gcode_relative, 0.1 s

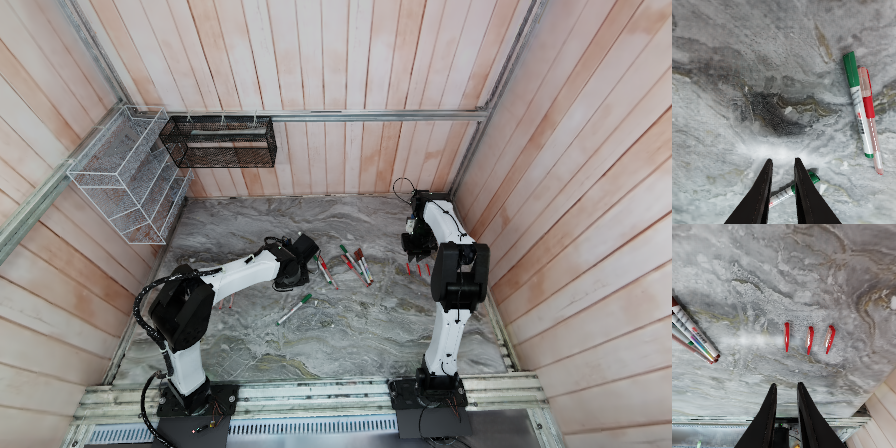R 369 -323 95, -10 1 -100, -2 -100 -1, 22. L 325 70 53, 32 5 -95, 17 -99 1, 23. Camera -122 -56 889, 63 -2 -78, -3 -100 0

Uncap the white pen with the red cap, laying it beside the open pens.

T1 G91 G1 X0.0 Y0.0 Z0.0 A0.0 B0.2 C0.4 S21.7
T2 G91 G1 X-0.6 Y-26.0 Z-0.1 A-0.5 B0.8 C1.7 S23.7
